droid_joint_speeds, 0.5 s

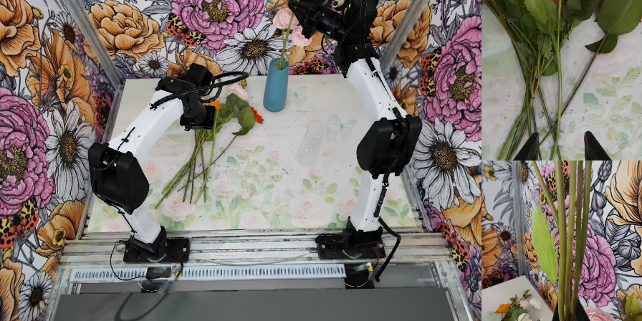R joints 7 117 117 10 -46 2, 552 -120 458, 59 79 13, 79 -61 9, 6. L joints -23 100 93 -65 -1 -17, 360 148 184, 29 -10 -95, -14 -99 6, 39. Camera -160 22 888, 48 1 -88, -1 -100 -2

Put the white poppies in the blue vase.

[0.00, 0.00, 0.00, 0.00, 0.00, 0.00, 1.00, -0.02, 0.09, 0.05, -0.08, -0.05, -0.03, 0.58]
